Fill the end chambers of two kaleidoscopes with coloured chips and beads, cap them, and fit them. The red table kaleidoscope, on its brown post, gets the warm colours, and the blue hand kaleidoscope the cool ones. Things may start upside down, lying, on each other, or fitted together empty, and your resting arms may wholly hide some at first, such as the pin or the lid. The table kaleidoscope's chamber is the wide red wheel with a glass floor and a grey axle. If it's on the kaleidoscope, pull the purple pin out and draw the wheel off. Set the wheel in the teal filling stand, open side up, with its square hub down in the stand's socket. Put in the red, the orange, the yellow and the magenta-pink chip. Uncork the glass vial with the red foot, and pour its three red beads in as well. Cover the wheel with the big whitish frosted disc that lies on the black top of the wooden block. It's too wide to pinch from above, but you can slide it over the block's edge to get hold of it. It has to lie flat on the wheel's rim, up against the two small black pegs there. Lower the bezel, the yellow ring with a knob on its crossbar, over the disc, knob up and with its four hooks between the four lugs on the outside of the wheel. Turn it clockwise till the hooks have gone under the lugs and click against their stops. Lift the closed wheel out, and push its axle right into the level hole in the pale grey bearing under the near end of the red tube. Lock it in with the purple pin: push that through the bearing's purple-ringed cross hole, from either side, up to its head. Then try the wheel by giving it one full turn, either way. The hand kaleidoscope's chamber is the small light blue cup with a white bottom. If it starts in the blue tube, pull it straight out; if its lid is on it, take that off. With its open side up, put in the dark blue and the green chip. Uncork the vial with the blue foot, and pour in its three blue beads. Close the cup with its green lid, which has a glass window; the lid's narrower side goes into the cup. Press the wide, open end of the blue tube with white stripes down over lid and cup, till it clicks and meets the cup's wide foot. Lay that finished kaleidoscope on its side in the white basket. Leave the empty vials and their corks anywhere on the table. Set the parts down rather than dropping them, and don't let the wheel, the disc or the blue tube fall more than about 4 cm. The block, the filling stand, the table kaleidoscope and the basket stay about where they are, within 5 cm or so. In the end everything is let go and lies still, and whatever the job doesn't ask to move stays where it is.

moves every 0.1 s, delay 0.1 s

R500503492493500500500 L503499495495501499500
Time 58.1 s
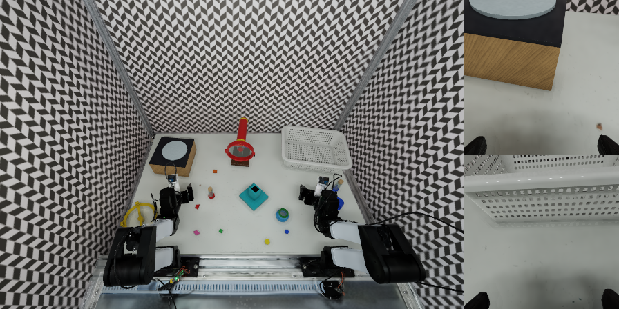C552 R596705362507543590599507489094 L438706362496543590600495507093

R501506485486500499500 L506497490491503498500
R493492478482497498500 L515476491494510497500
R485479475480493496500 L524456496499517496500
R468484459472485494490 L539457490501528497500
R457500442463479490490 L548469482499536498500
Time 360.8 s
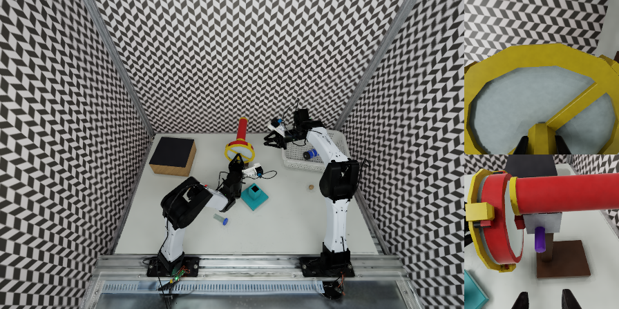C552 R538670404412546513516502599028 L506680389512498599512599500022

L501500501500500502525
L501500501500500501522
hold
hold
hold
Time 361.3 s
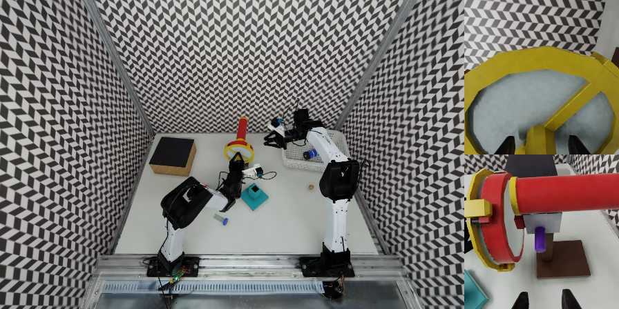C552 R538670404412546513516502599028 L506680389512499599509600500046

L500498494
L499497487501499498500
L498498479
L497496472
L497490474502500497500
L496489478502500497500
L496488485503499497500
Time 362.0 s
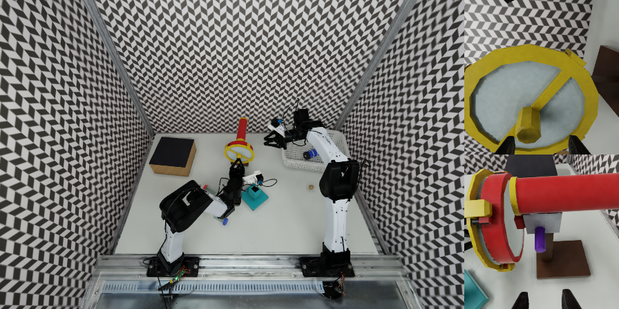C552 R538670404412546513516502599028 L506683381513501599507600498046

L497490490503499497500
L498491493502499497500
L498492496502500497500
L498491496502500497500
L498491497502500497500
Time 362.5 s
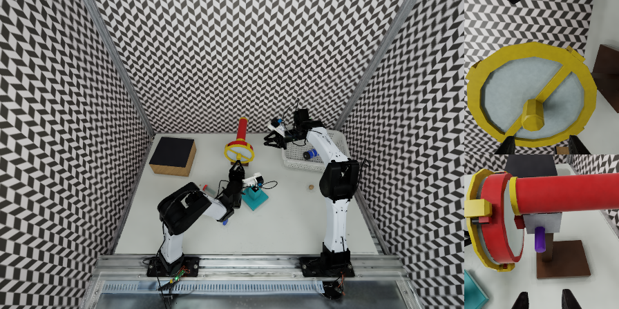C552 R538670404412546513516502599028 L506682378512501599507600498046

L498491497502500497500
L499492498502500497500
L500495498
hold
hold
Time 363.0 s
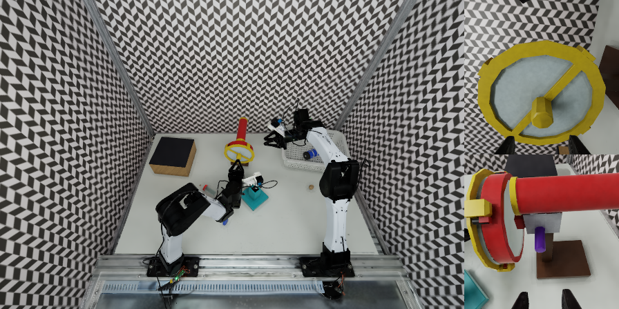C552 R538670404412546513516502599028 L505680377512499599509600500046

hold
hold
hold
hold
hold
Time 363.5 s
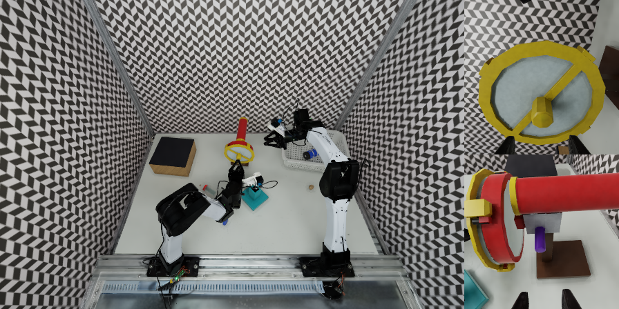C552 R538670404412546513516502599028 L505680377512498599510600500046

hold
hold
hold
hold
hold
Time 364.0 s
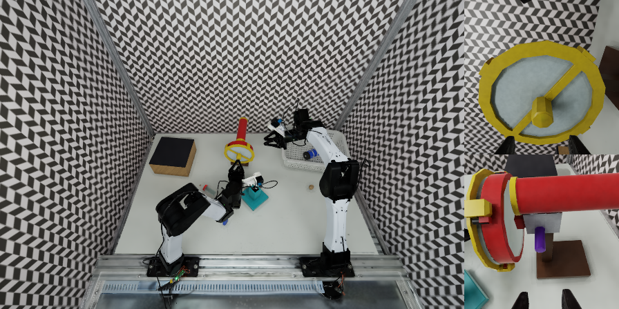C552 R538670404412546513516502599028 L505680377512498599510600500046

hold
hold
hold
